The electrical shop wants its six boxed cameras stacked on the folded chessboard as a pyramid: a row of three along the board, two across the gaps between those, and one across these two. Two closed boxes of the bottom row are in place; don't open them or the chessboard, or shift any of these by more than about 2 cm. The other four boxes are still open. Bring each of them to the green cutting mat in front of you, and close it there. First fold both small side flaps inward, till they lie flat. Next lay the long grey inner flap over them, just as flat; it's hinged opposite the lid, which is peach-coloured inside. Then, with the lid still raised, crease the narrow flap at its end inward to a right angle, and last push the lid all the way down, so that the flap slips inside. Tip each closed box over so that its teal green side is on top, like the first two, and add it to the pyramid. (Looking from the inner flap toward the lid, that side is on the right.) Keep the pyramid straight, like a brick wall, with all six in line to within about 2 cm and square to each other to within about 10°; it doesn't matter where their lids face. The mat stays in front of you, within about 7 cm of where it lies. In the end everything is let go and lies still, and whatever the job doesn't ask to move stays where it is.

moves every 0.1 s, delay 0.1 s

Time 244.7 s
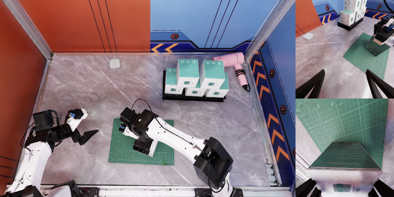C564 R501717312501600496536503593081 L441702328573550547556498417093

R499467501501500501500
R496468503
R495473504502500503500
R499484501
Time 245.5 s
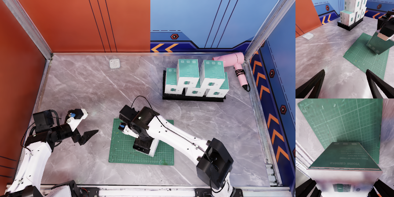C564 R501710311502600496536503593081 L441702328573550547556498417093

R499493502
R500496501
R500497500
R499497500
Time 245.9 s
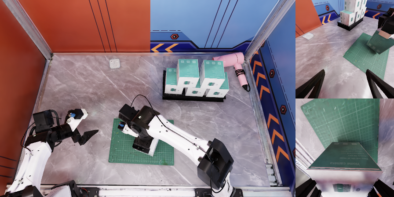C564 R501709312501600496536503593081 L441702328573550547556498417093

R499498501
hold
hold
hold
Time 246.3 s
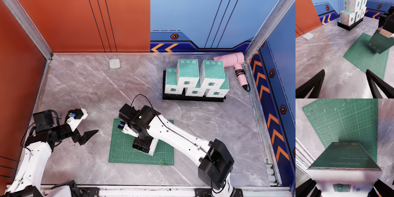C564 R501708312501600496536503593081 L441702328573550547556498417093

hold
R501497507504503503500
R503494514509506506500
R504491519513508509500
R506492523514510509500
R511491525516512510500
R515491525517513511500
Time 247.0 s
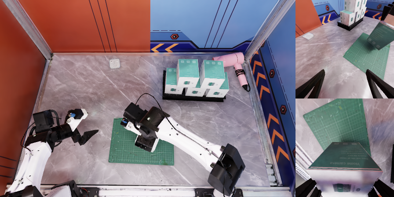C564 R504703315492599509543495590081 L441702328573550547556498417093

R520488525518514511500
R519483527520515512500
R517482529521515514500
R516483530521515514500
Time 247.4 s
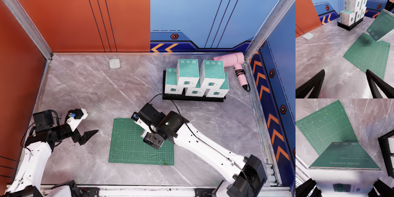C564 R513697319485595526554486583081 L441702328573550547556498417093

R516483531521515514500
R515482532522515514500
R515480533523516515500
R515478533523516515500
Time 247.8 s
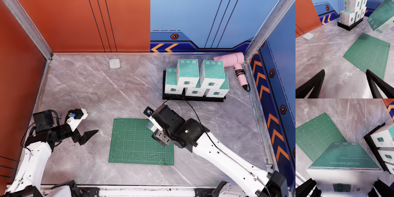C564 R521692322480588543566479572081 L441702328573550547556498417093

R515476534524516516500
R515474535525516517500
R516473535525516517500
R516470535525516517500
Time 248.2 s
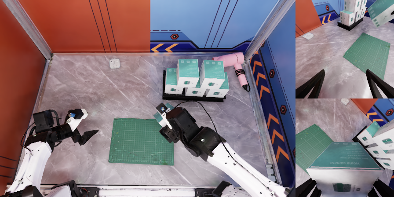C564 R529688326478576561577475559081 L441702328573550547556498417093

R515467536526516518500
R516466535527516518500
R517464534527516518500
R518462534528516519500
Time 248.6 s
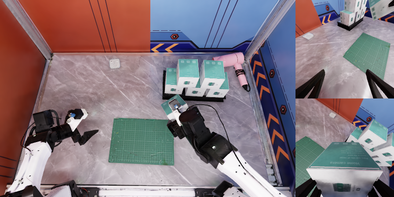C564 R537683331480562576586475544081 L441702328573550547556498417093

R519459534529516519500
R520458533529516520500
R521455531530516520500
R522453530531516520500
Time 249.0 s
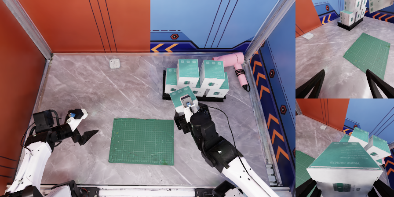C564 R544678337485545588594478528081 L441702328573550547556498417093

R523452528531516520500
R525451526531516521500
R526450524532516521500
R527449522533515521500
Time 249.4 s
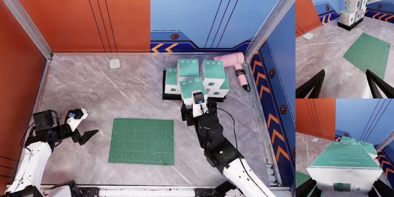C564 R552672342493527596598485511081 L441702328573550547556498417093

R522458518527513517500
R516468515521510513500
R511479512516507510500
R509487511513506508500
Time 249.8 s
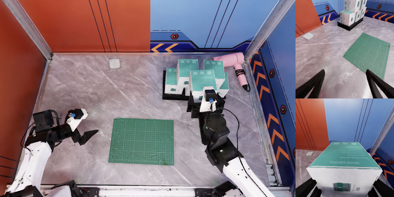C564 R557665345501511599600493500081 L441702328573550547556498417093

R510492510511505507500
R509492510510505507500
R508490508510504507500
R505489507510503506500
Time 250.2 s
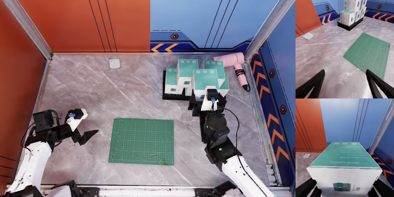C564 R559667347504510599600494496081 L441702328573550547556498417093

R503488506510503506500
R502489505509502505500
R502489505509502505500
R502489505509502505500
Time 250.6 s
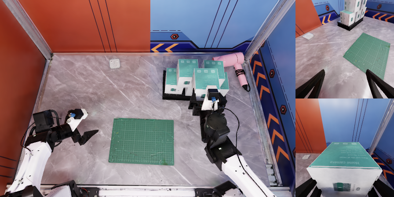C564 R560667347505510599600495496081 L441702328573550547556498417093

R502488504509502505500
R502485503509502505500
R502481501509501505500
R501480501508501504500
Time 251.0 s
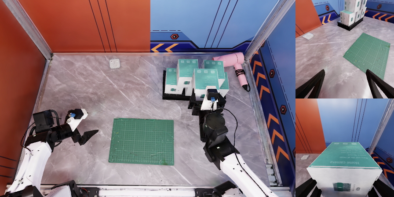C564 R560668348506508599600496494081 L441702328573550547556498417093

R500485500506500503500
R499489500505500502500
R499492500503499501500
R499495500
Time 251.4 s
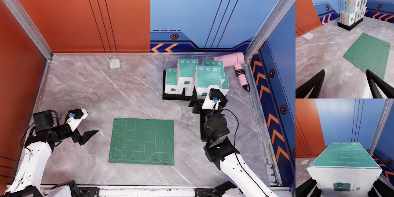C564 R560664348507502600600500493081 L441702328573550547556498417093

hold
hold
hold
R497494507502497500500
R495488514504495501500
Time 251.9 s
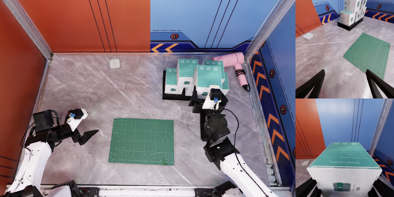C564 R561664348507502600600500493081 L441702328573550547556498417093

R496489526504495501500
R495489534503495501500
R496490539503496501500
R497491539503497501500
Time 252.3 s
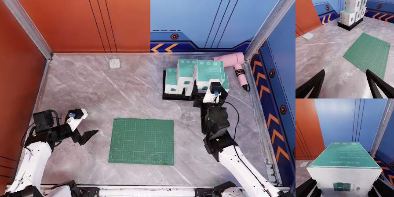C564 R562665358505502600600500495081 L441702328573550547556498417093

R497491539503497501500
R498491539503498501500
R499490537504498501500
R500490535504499501500
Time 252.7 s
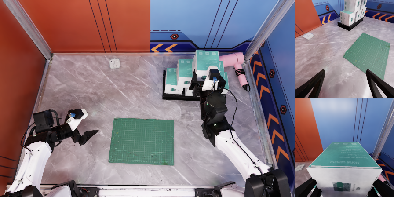C564 R563665370506503600600500494081 L441702328573550547556498417093

R499499523503499501500
R499507514
R498509506502499500500
R498509503
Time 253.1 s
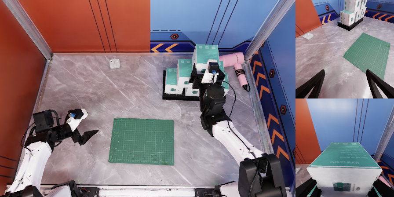C564 R564667376506502600600500494081 L441702328573550547556498417093

R498510501
R498513500
R498518500498499499500
R498521500497499499500
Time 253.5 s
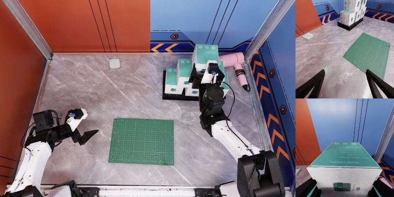C564 R564668376506500600600501494081 L441702328573550547556498417093

R499518500497500499514
R501514500498501499513
R499509493499500500509
R496515487496499499500
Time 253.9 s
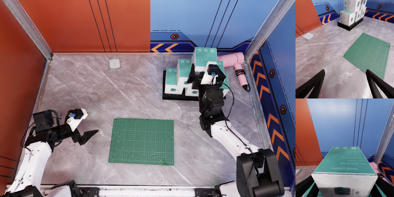C564 R563667376506496600600502494093 L441702328573550547556498417093

R496521481493498498500
R497520477493498498500
R496517476493498498500
R494518477493497498500
